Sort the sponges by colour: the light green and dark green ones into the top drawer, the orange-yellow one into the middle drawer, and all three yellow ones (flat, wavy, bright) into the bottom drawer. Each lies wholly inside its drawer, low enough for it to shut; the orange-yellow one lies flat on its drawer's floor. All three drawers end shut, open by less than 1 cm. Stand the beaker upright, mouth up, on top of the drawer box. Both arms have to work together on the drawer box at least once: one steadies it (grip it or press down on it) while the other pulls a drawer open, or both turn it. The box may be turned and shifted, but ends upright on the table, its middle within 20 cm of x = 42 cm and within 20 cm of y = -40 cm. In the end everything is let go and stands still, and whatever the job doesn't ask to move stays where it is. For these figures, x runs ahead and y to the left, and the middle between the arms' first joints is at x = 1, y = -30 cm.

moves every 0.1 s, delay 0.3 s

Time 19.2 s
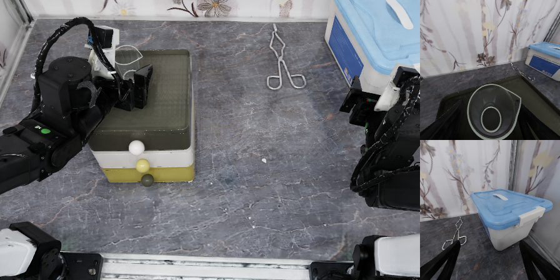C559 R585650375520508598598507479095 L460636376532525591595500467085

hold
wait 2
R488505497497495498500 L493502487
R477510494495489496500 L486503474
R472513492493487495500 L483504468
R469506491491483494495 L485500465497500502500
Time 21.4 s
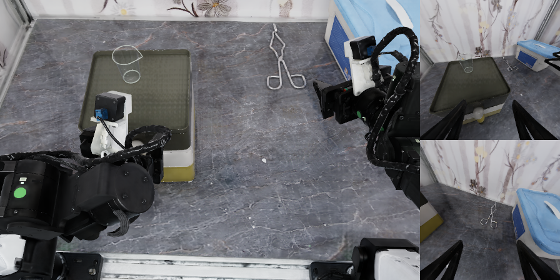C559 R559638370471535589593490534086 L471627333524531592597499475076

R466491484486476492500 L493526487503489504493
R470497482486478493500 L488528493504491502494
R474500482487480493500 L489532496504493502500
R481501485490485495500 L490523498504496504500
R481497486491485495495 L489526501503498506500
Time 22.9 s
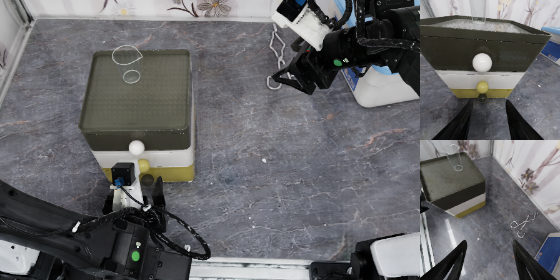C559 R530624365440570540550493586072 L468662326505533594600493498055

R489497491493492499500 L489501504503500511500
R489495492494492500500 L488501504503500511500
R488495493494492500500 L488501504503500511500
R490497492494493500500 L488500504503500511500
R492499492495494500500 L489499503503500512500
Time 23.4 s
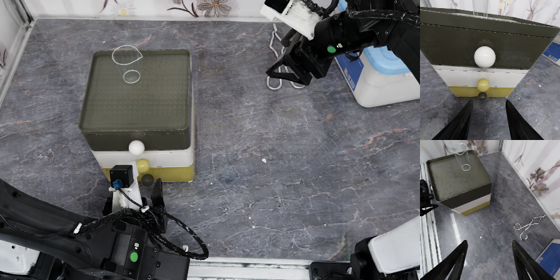C559 R527622365440574531543496590071 L467665326505533594600491498055

R494501491495495501500 L490498503503500512500
R495500492496496501500 L490497503503500511500
R495500493497496501500 L490497503503500511500
R495499494497497501500 L490497503503500512500
R496500495497497501500 L491497503503500511500
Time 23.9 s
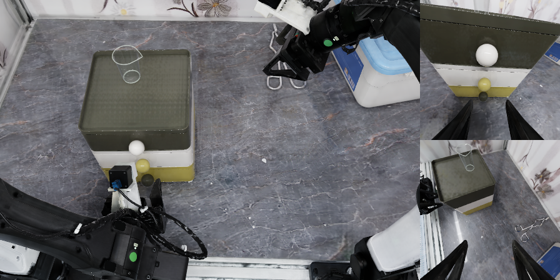C559 R526621365440575527539498592071 L467666326505533594600490498055

R497500496 L492497503503500510500
R499500498 L494496502503501507500
L497497501502501504500
L499498500
hold
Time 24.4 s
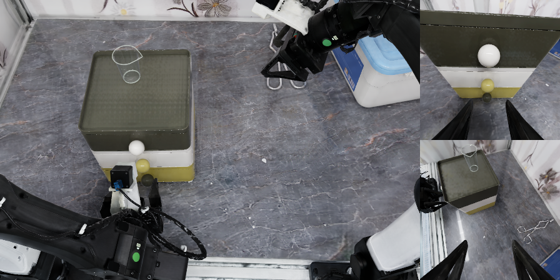C559 R524621364438575523536501593071 L465666327502532595600497498055

hold
hold
hold
L507505512500498499500
L513509525500497499500
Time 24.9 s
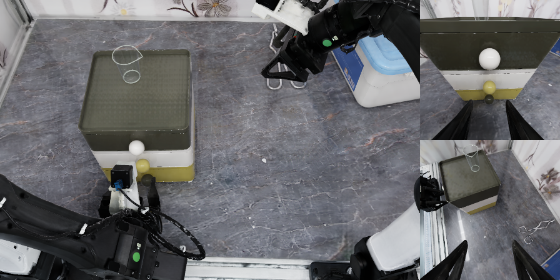C559 R524621363438575522536502593071 L464665327502530595600501498055

L515509527500497499500
L511509525
L507507523500501496500
L502504517500501495492
L504500511501502494492
L510498504500503493484
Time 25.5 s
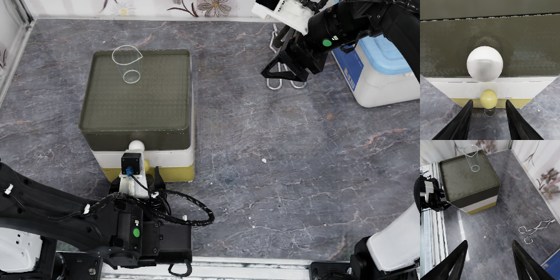C559 R524621363438575522536502593071 L464669335495531595600506503055

L508498502500502493484
L507498502500501493484
L505498502500500494484
L503498501500500494484
L503498501500500494492
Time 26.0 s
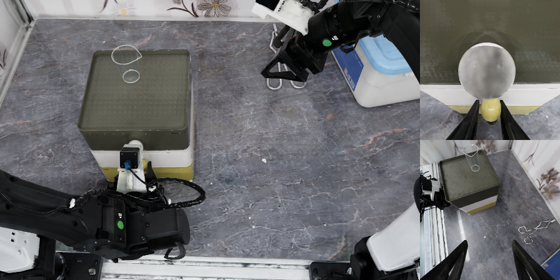C559 R524621363438575522536502593071 L463670338496531595600506502032

L512497502500502495492
L522495504500505495492
L528495505500508495490
L533494505500511495490
L536494505500514495490
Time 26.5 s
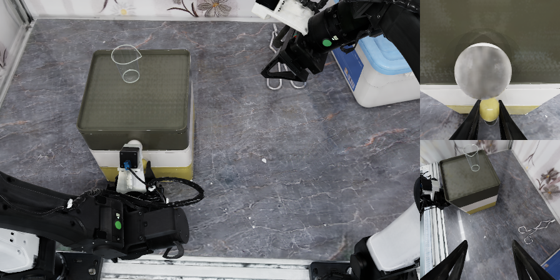C559 R524621363438575522536502593071 L463670339497531595600505501029

L538494505499516495490
L537495506499515495490
L537495507499514495490
L539495509499514495490
L540495510499514495490
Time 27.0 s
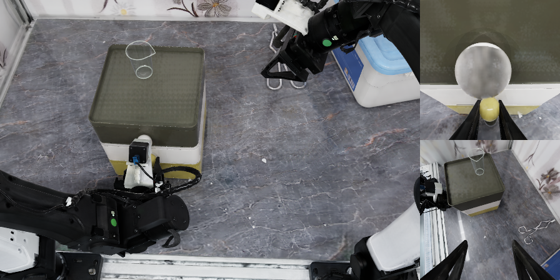C559 R524621363438575522536502593071 L468670341504530595600505494029

L541496511499514495490
L542496512499515495490
L544496513498516495490
L546496514498517495490
L547497513498518495490
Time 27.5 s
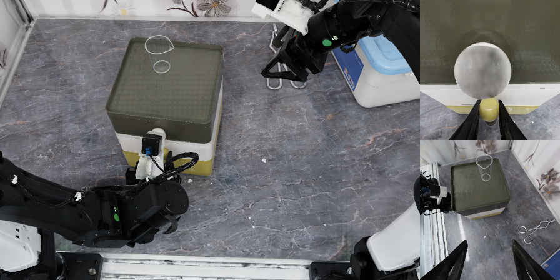C559 R524621364438575522536502593071 L474670346511530595599506487029

L549497513498519495490
L549498512498519495490
L550498512498520495490
L549499511498520496490
L549499510497521496490
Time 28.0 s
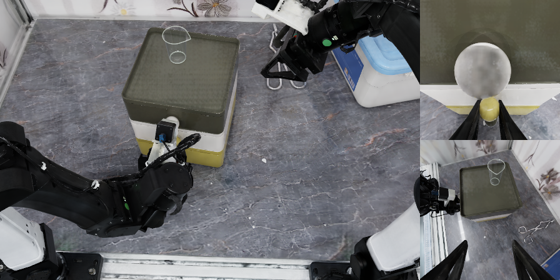C559 R524621364438575522536501593071 L481670352516530594598506481029

L547500508497520496490
L545500507497520496490
L544500505498519496490
L542500504498519496490
L540501502498518496490
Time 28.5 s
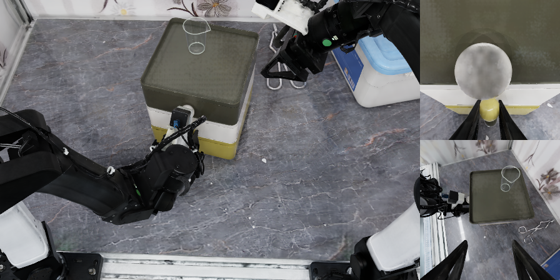C559 R524621364438575522536501593071 L487671358523531592597505474029

L537501501498517496490
L534501499498516496490
L532501497498515496490
L530501495497515496490
L529501494497514496490
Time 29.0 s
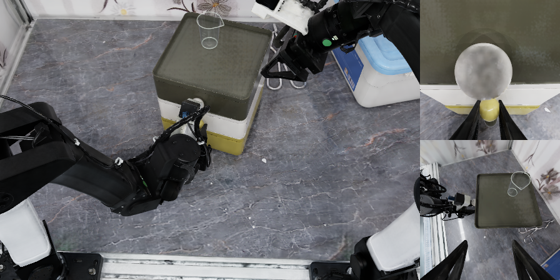C559 R524621364438575522536501593071 L493671363529531590595505468029

L524501496498511496490
L521501497498508496490
L516501498498506496490
L511501499498504496490
L508502500498502496490
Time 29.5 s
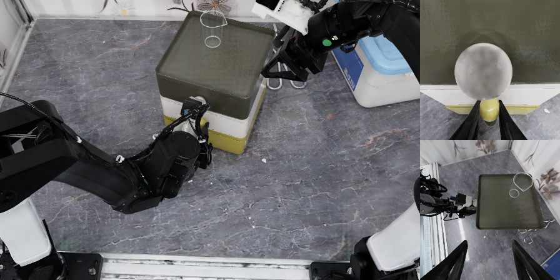C559 R524621364438575522536501593071 L493671364531531590594505466029

L506502500498501496490
L509501499498502496518
L511501498498502496518
L511500498498502497513
L509499499499501497500
L508499500499501497500
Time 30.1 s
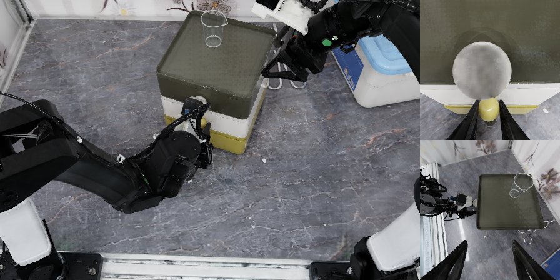C559 R524621364438575523536501593071 L494671364531532590594504466039

L508499500499501496500
L508498500499501496500
L508498500500501496500
L508498500500501497500
L507497500500501497500
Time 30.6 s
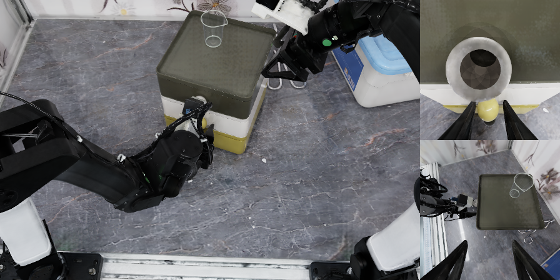C559 R524621364438575523536501593071 L494671364531533589594504466046

L504496500
L503496500
L503497500
L502497500
L502497501
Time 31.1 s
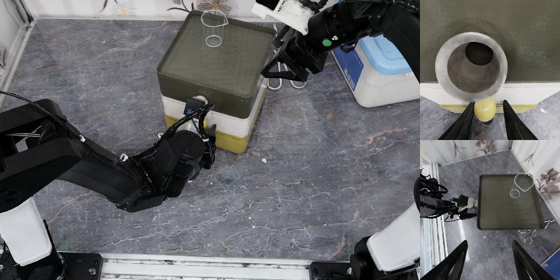C559 R524621364438575523536501593071 L495672364532533589594502466046

L502497501
L501497501
L501497501
L501497501
L501497501
L501497501
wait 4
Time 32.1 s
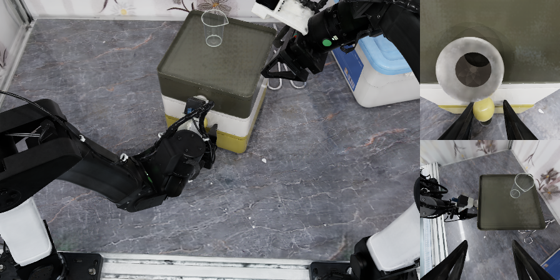C559 R524621364438575523536501593071 L496671363533533589594501465046

R490506509500500500495 L496498500
R480511519500500500495 L494497500501498500500
R472515527 L491496500
R468519529500499501494 L492496500500498500495
R469519527501500501495 L493496500500498500495
R472516523 L494495498500498500491
R479520516 L495496498500499500491
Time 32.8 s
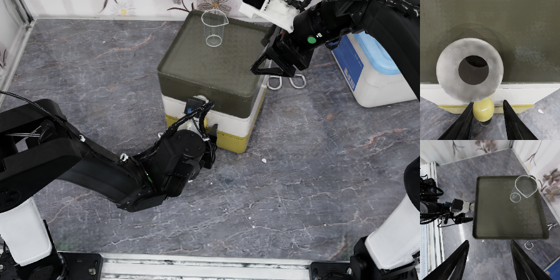C559 R519625369438576521534502594065 L496671364533533589594501465045

R485525512503501501500 L495496499500499500491
R492527505 L495496499500499500491
R496528501 L495496498500499500491
R498519500 L496497498500500500491
R498512499 L496497499500499500495
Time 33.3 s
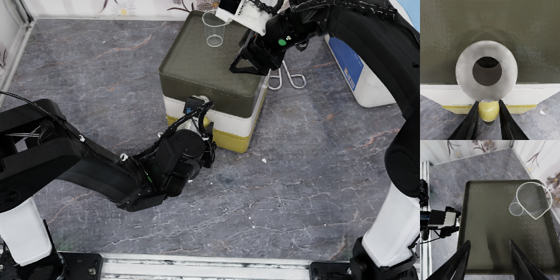C559 R511634376438576521534502594062 L495671364531532589594501466031

R499510497 L496497499501499500495
R501513493 L498498500501499500495
R502512493 L498497501501499500506
R502513493497500498500 L498497501
R502513493497500498500 L491498488
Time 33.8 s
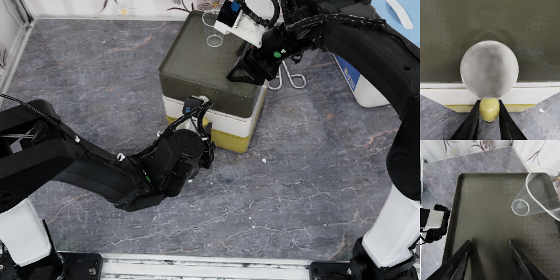C559 R510640377437574523534500594062 L495671363532534589594501466030

R502513493496500498500 L484498474
R502513493496500498500 L482498472
R503513492496500497500 L482499469502497499500
R504513493496500497500 L483499469502496499500
R504513493496500497500 L484499472502496499500
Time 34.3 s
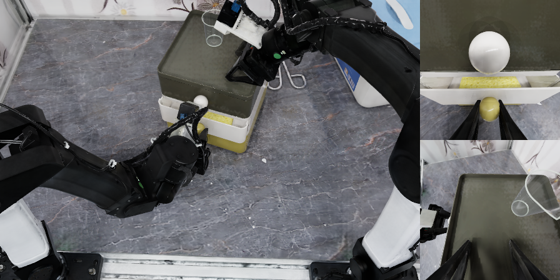C559 R509640377436573524534499594062 L492671358533534588593501464030

R504513493496500496500 L483499470501496500500
R504512493496500496500 L483500468501496500500
R504511494496500496500 L484500471501495500500
R504511494496500497500 L485499471502495500500
R504511494496500497500 L487498471502495500500
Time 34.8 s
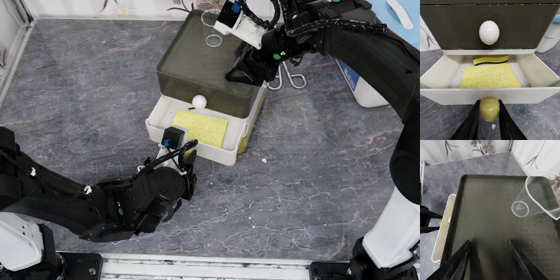C559 R509640377435572524534499594062 L487671346534534588593501463030

R507497490496500497500 L488497473502495500500
R509483486496500497500 L490497476502495500500
R509482486496500497500 L493497486502495500500
R503472480497500495509 L496496491502495500500
R496462474498500494509 L498495493502496500500
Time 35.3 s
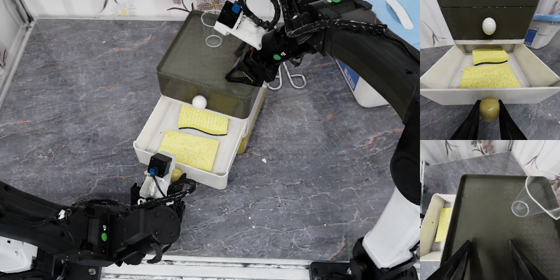C559 R509640377435572524534499594062 L482671333534533588593501463030

R493460477500500496505 L498495495502496500500
R488463474502501497506 L498495496502496500500
R486469470502502497506 L499494497502496500500
R483471467503502497500 L500495497502496500500
R481469467504502497506 L500494498503496500500
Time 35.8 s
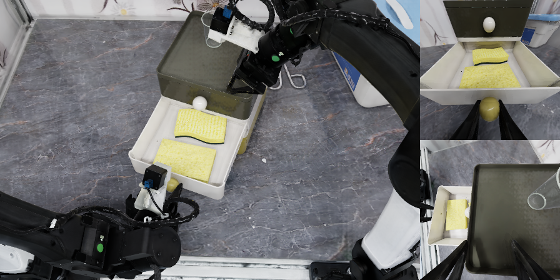C559 R510637367445582515532504595071 L480671327534533588593501464030

R483469468504503497506 L501495499503496500500
R482470469504504498500 L501495499503496500500
R479473470504505497506 L501494500503496500500
R476477469503504497506 L501495501503496500500
R472480467501503498500 L501494503503496500500
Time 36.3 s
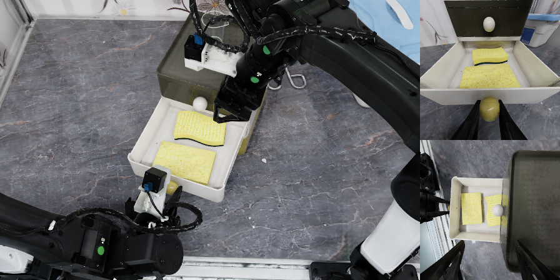C559 R503638351459591509530504595081 L480670325534534588593501464030

R475496482500504498500 L501494503503496500500
R478513496499504498500 L501494503503496500500
R479522504498503499500 L500495502503497500500
R482513506500502502500 L499496502504497500500
R483508507501501505500 L497496502504497500500
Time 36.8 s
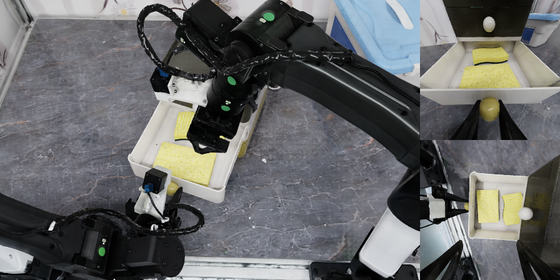C559 R496638337472596507529502596086 L481670325533534588593501464030

R483504508502501507500 L498496503503498499500
R484506509502500507500 L497496503503498500500
R484505509502500507500 L497496503503498500500
R483503510502500508500 L497496502
R483500510503500508500 L497497502
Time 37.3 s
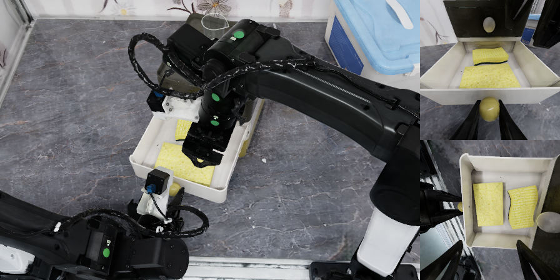C559 R496648336481598502530504595086 L481670325533534588594501465030

R483498510503500508500 L497498502
R484498510503500508500 L498499502
R484498510502500508500 L498500501
R484499510502499508500
R484496510503499508500 L498502500
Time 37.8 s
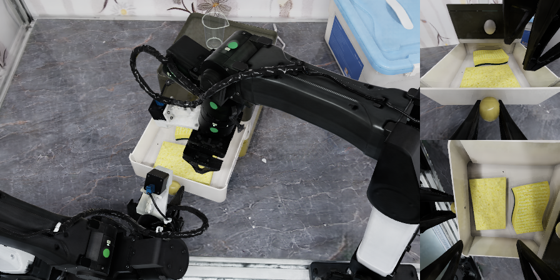C559 R496654336483599501530505595086 L481669325532532589594501466030

R483493509503500509500 L499502500
R483490509503500509500 L499502500
R484489510503500509500 L499503499
R484489510503500509500 L499503499
R484489509503500509500 L499503499
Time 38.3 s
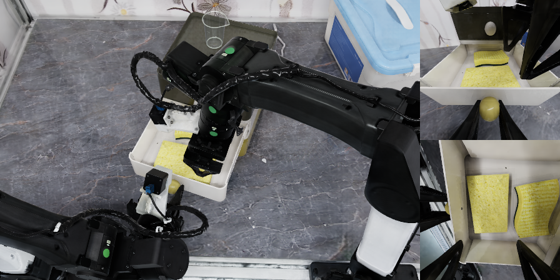C559 R496657336484599500529505596086 L481668325532531590594501467030

R485489507502500508500 L499502500
R488490505501500507500 L499502499
R491491504501500505500 L499502499
R495494502500500503500 L499502500
R499497501 L499502500
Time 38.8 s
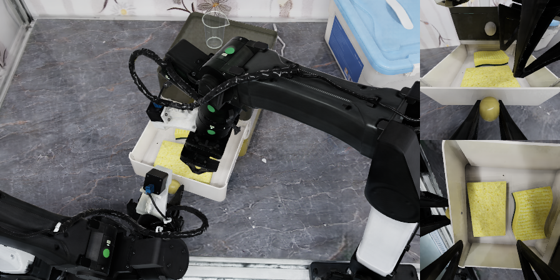C559 R494657337481598502529504596086 L481668325532531590594501467030

L499502500
L499502499
L499502500
L499502500
R497509500500499499500 L499502500
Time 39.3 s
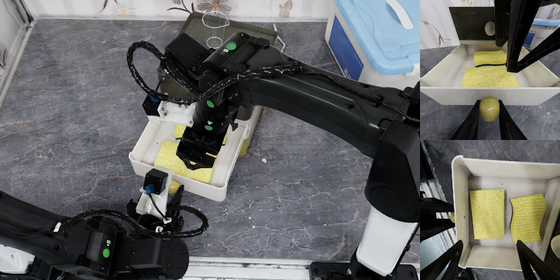C559 R492654338476597502528505596086 L481668325532531590594501467030

R493518501500497500500 L499502500
R494528498500496500500 L499502500
R498536494500494499500 L499502500
R501529493499496499500 L499502500
R499517496500497500500 L500502499
R494514500 L500502499
R494519500
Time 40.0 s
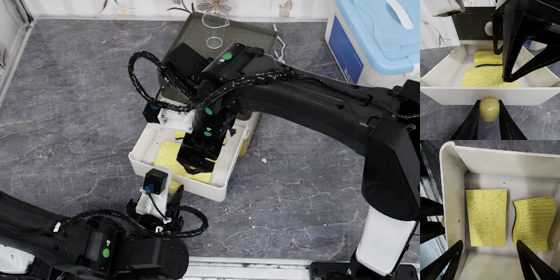C559 R491661338477597501526505596086 L481668325531531590594501467030

R497526498
R500531496
R502525494
R503518494
R501511496
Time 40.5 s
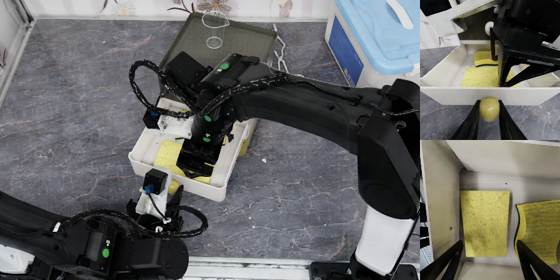C559 R490666339476597502524504597086 L481668325531531590594501467030

R501508496
R501505496500499500492
R501505495500499499492
R502506495499499499484
R502506495499499499484
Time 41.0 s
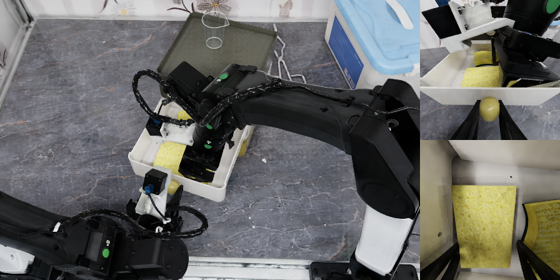C559 R490670339476597502524504597085 L481669325531531590594501467030

R502505495499499499487
R502503495499499499494
R506479494499501499500
R510456492499503498500
R505432497500505499500
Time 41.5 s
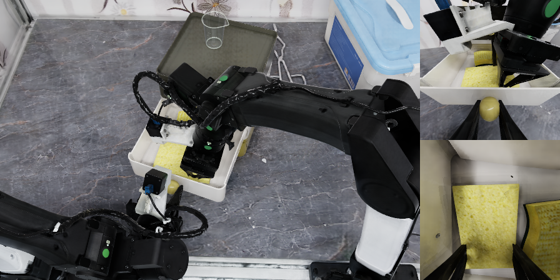C559 R490671339476597502524504597065 L481669325531531590594501467030

R499414503501507501506
R499433505502506501500
R507464499500505498500
R514494495497504494500
R512500496498503495500
